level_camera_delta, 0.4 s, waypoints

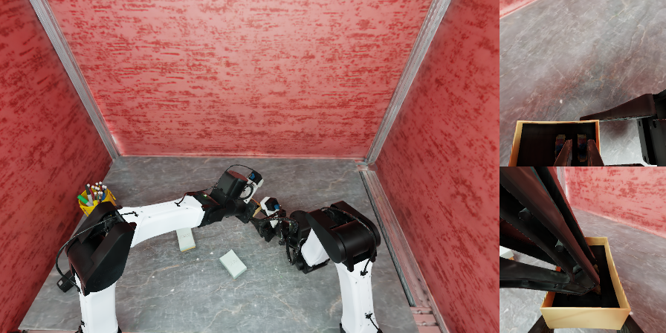R 21 735 504, -75 14 65, 65 -1 76, 45. L 6 688 508, 49 69 54, 74 0 -67, 12. Camera 815, 0 71 71, 100 0 0

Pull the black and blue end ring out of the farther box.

R500500500500500500496 L505497503501499499499
